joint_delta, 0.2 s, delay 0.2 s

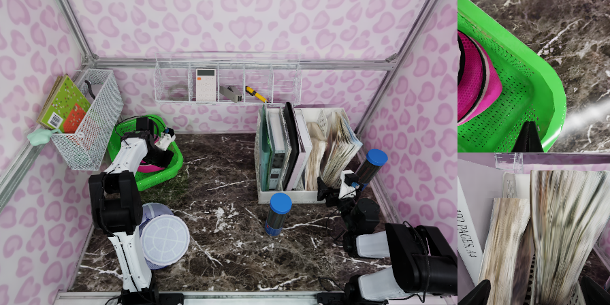R joints -6 85 10 73 -12 -2, 361 -299 163, 99 12 -4, 12 -99 4, 91. L joints 5 116 97 -49 13 25, 475 306 116, 36 -19 -91, -38 -92 4, 0. Camera -118 60 885, 64 0 -77, 0 -100 -1

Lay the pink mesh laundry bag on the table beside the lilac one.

L517528602474500514525
